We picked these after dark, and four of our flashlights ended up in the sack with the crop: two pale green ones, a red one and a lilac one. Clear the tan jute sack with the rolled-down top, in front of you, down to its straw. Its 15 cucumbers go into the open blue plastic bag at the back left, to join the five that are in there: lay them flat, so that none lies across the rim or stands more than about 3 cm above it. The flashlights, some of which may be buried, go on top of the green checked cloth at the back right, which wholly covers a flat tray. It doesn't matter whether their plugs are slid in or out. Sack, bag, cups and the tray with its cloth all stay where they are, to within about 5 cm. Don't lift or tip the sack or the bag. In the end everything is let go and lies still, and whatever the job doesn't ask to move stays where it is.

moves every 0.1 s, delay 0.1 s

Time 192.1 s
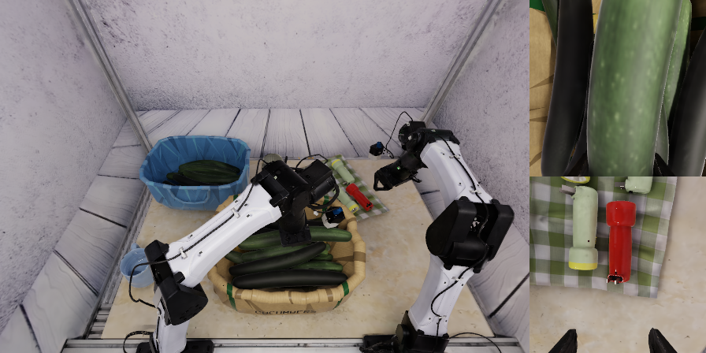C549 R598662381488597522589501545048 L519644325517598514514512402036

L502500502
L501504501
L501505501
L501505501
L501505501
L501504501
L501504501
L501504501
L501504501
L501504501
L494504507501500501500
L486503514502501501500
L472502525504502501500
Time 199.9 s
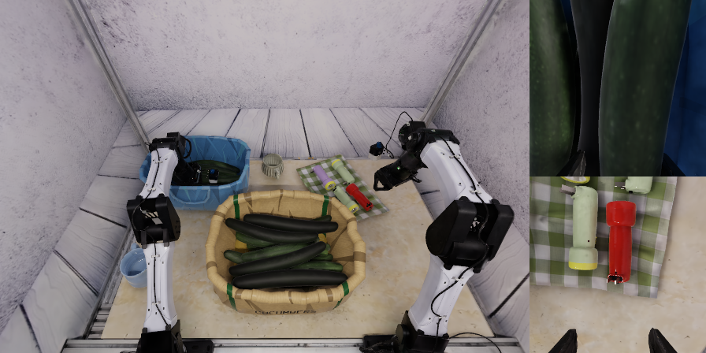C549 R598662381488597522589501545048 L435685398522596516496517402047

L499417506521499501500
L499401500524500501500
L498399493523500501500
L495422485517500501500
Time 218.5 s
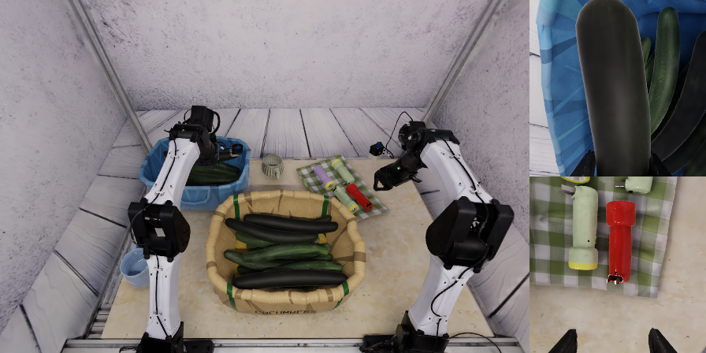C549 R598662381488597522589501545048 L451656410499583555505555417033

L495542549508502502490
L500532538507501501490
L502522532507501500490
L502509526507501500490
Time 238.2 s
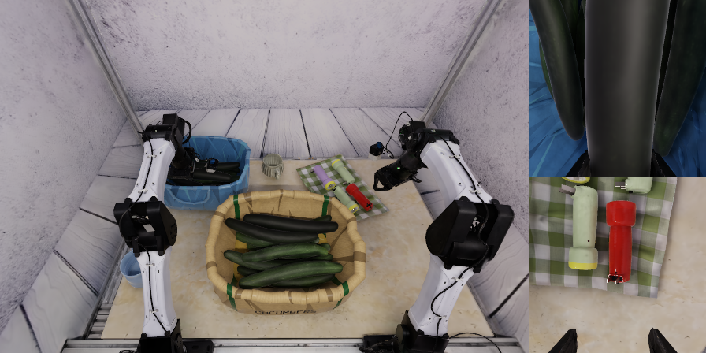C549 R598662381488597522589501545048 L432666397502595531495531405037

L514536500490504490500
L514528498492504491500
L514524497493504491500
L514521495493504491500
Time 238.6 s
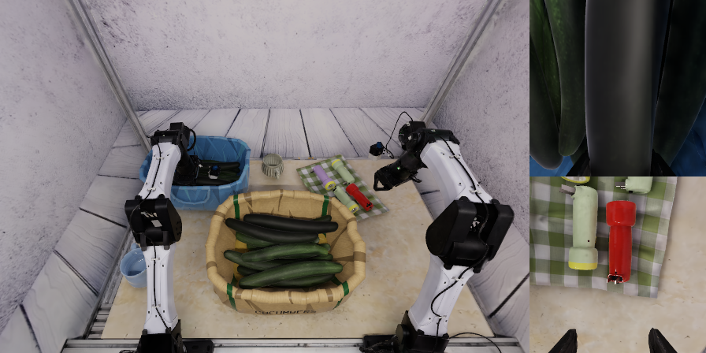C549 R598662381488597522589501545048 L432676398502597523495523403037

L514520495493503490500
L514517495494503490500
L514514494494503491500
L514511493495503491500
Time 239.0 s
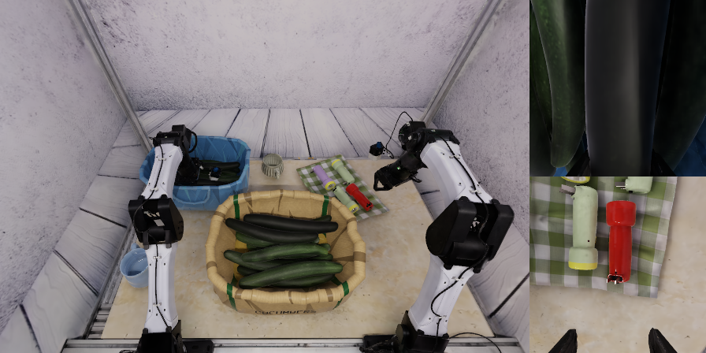C549 R598662381488597522589501545048 L432679399502598520495520402037

L514510494496503491500
L514510494496503491500
L514510494496503491500
L513509494496503491500
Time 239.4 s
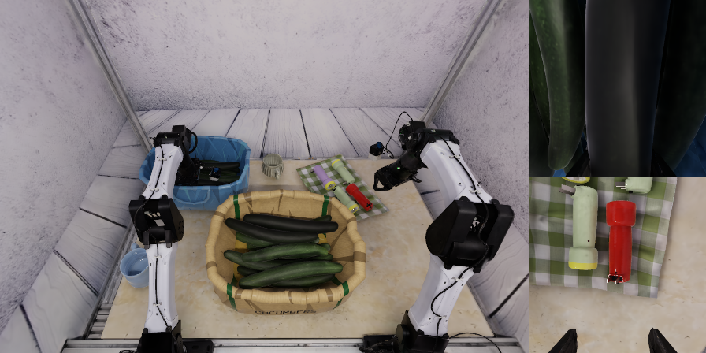C549 R598662381488597522589501545048 L433679399503598520495520402037

L512509494496503492500
L509508495496502493500
L506507496497501495500
L503505498498500497500
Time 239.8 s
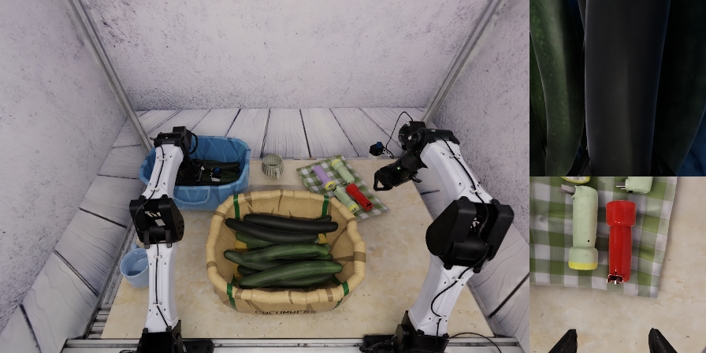C549 R598662381488597522589501545048 L435681398509598517494518402037

hold
hold
hold
hold
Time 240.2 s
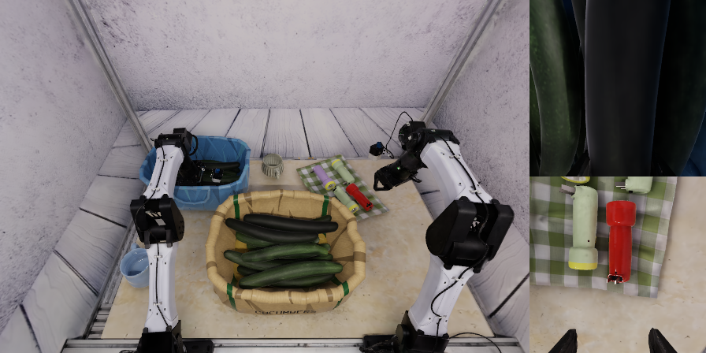C549 R598662381488597522589501545048 L436682398511598516494517402037

hold
hold
L499498501
L499498501
L499498501
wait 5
L500500500500501500514
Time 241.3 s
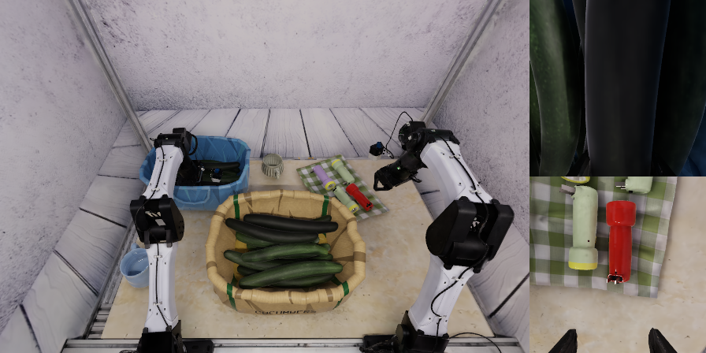C549 R598662381488597522589501545048 L436682398511598516495517402037

L500500500500501500510
L500501499500500500505
L501508496
L500510493496500500500
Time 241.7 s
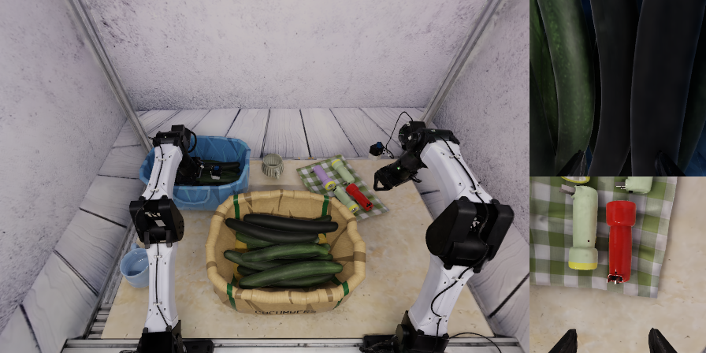C549 R598662381488597522589501545048 L436680399511597520494521402047

L500505495497500501500
L500503496
L500496497500500501500
L500488499502500501500
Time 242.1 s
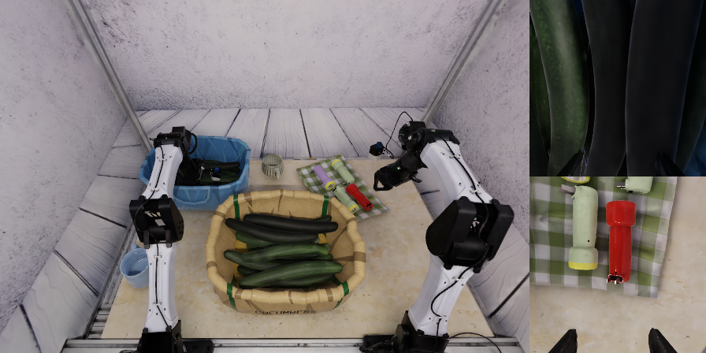C549 R598662381488597522589501545048 L436681399511598519494520402047

L501474502506500501500
L501460506511500501500
L501442508517500501500
L501428511521500501500
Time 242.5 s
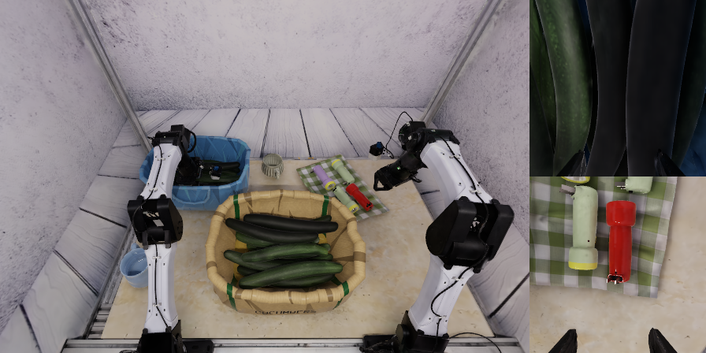C549 R598662381488597522589501545048 L436676398511597522494523403047

L502422504521501499500
L503423498520503497500
L504436485514505493500
L504445476508507490500
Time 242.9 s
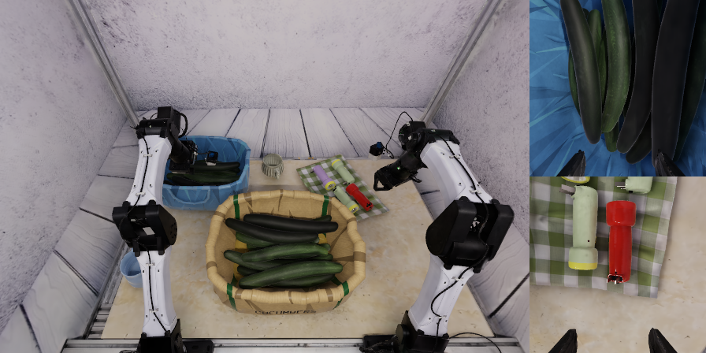C549 R598662381488597522589501545048 L436653398512591540493541409047

L503464475504506490500
L504480477502506491500
L506493484500505494500
L506494495502503497500
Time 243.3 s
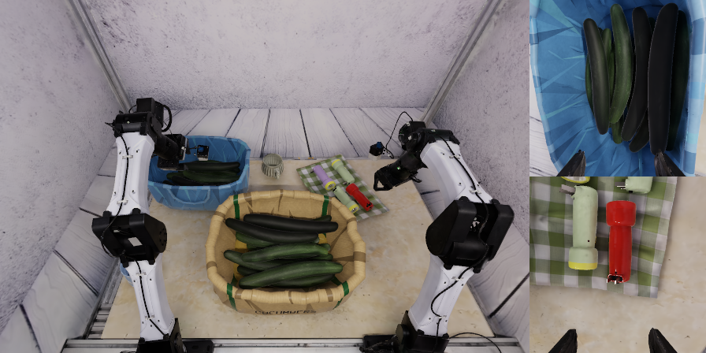C549 R598662381488597522589501545048 L436641389522587543493546411047

L504495505503502498500
L502498505
L502498505
L502499505
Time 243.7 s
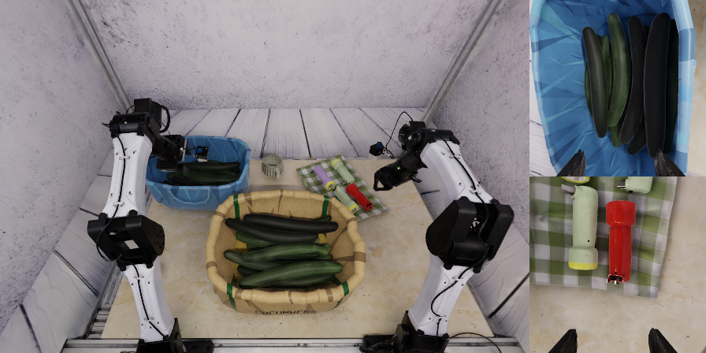C549 R598662381488597522589501545048 L437640388524587544493546412047

L501500505
L501502504
L500502504
L500504504
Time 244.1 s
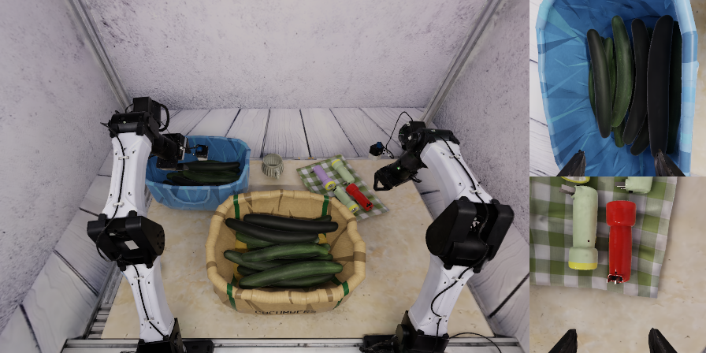C549 R598662381488597522589501545048 L438638389525586545492548413047

L500506503
L500507502
L500505501
L500503500
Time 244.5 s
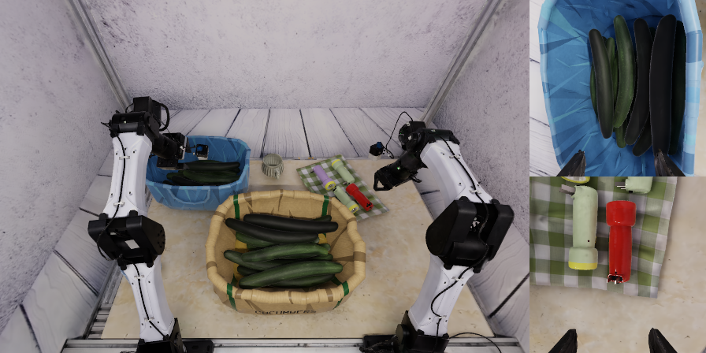C549 R598662381488597522589501545048 L437639389525585546492549413047

L500503500
L500503499
hold
hold
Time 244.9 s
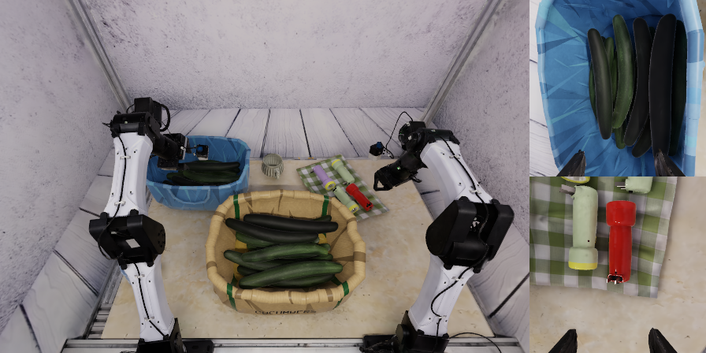C549 R598662381488597522589501545048 L437640390525586545492548413047

hold
hold
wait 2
L500498499
L500498499
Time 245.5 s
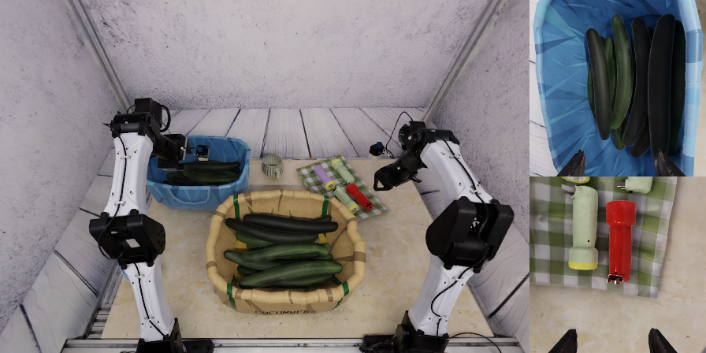C549 R598662381488597522589501545048 L437640390525586544492547412047

L500498499
L507497493
L514497488499501500500
L526492477498502500500
L538484470499502501500
L549482459498502501500
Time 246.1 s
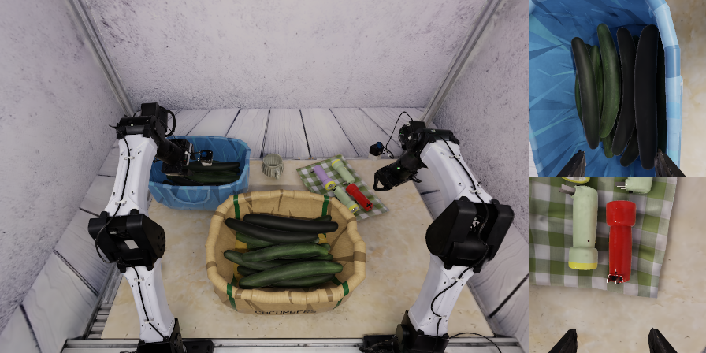C549 R598662381488597522589501545048 L443643385527588538491542410047

L553483454496502501500
L554485452495501501500
L553490451493500501500
L552495449491500501500
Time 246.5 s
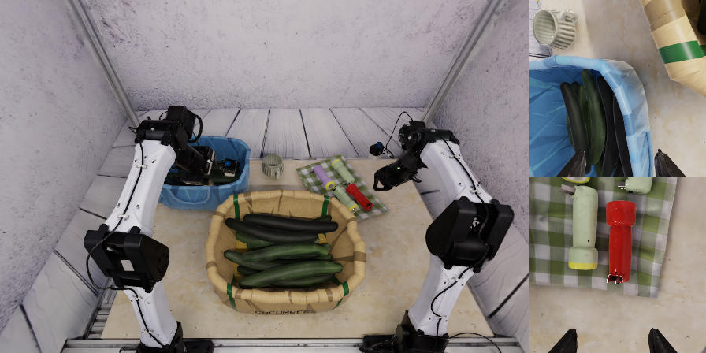C549 R598662381488597522589501545048 L463639371530590532483538409047

L551495448490499501500
L548494449491498501500
L546494450491498501500
L538494456492497502500
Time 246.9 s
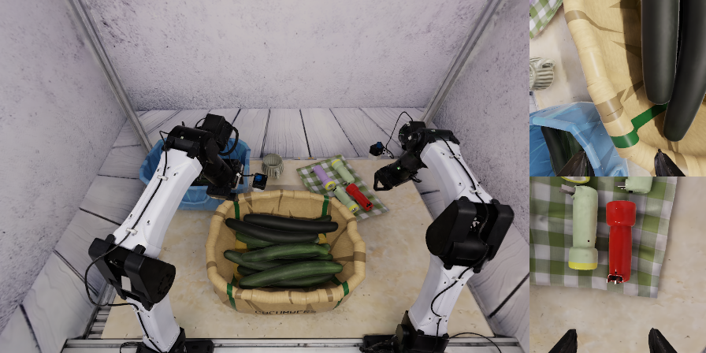C549 R598662381488597522589501545048 L483639355532592521477529407047

L532495463493497502500
L521494474495496502500
L515492482497496501500
L505493492499495501500
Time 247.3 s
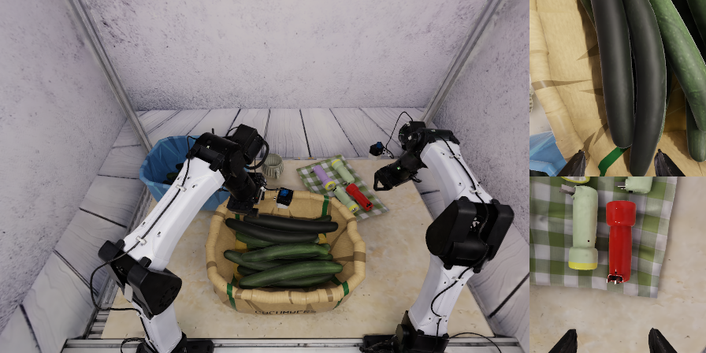C549 R598662381488597522589501545048 L496638342531594512474521406047

L500495497500496501500
L498497501501496501500
L498497501501497501500
L498497501
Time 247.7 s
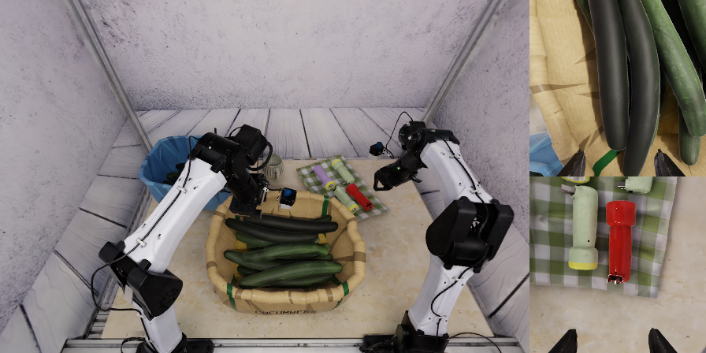C549 R598662381488597522589501545048 L497638341531594512477520405047

L498497502
L498497501
L499497501
L500497500
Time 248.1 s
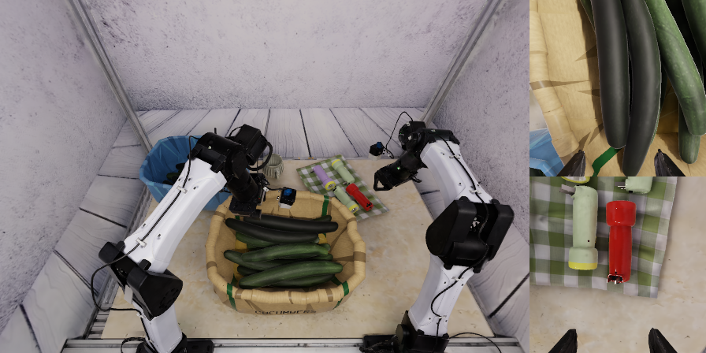C549 R598662381488597522589501545048 L496638341530595513479520404047

L500497500
hold
hold
hold
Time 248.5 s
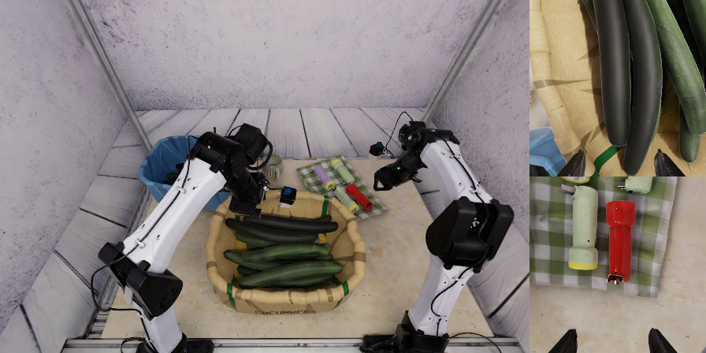C549 R598662381488597522589501545048 L496637341530594514479520404047

hold
L500507494505500502500
L499514487510500503500
L499521478517499505500
L500520479524498504500
